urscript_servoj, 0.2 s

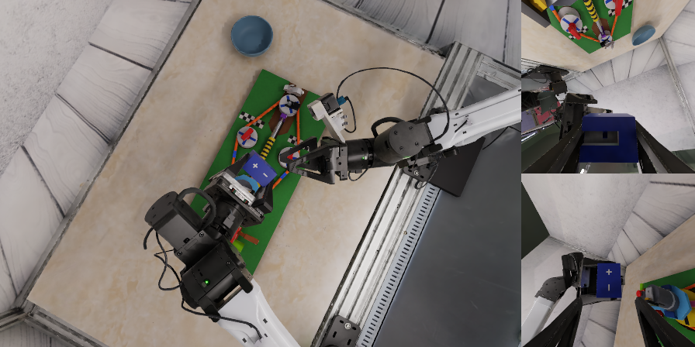R joints 45 74 33 44 10 67, 312 -40 279, 82 56 7, 27 -28 -92, 71. L joints -22 110 106 -52 59 -106, 361 4 278, -6 -90 -43, 92 -22 34, 56. Camera 318 72 845, 6 -12 -99, -89 -46 0
servoj([0.7769, 1.2836, 0.5725, 0.7723, 0.1716, 1.1651]) # right
rq_move(61) # right
servoj([-0.3854, 1.9268, 1.8459, -0.9083, 1.0369, -1.8484]) # left
rq_move(102) # left

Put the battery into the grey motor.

servoj([0.7704, 1.3169, 0.6031, 0.7774, 0.1649, 1.1652]) # right
servoj([-0.3861, 1.9301, 1.8552, -0.9164, 1.0318, -1.8483]) # left
rq_move(216) # left
